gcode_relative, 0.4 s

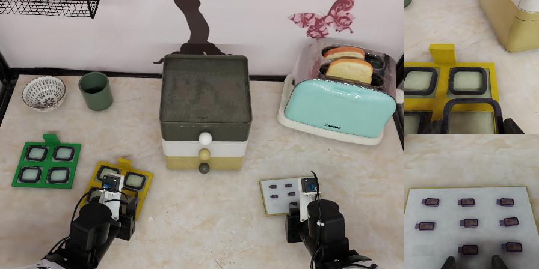R 333 -240 30, 77 6 -64, 9 -100 2, 33. L 339 170 54, 84 -20 -51, -23 -97 1, 49. Camera 5 0 867, 54 -1 -84, 1 -100 2

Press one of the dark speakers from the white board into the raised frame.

T1 G91 G1 X-0.2 Y0.1 Z-0.2 A-0.1 B0.2 C0.1 S33.2
T2 G91 G1 X0.1 Y0.0 Z-0.5 A0.0 B0.0 C0.0 S34.2
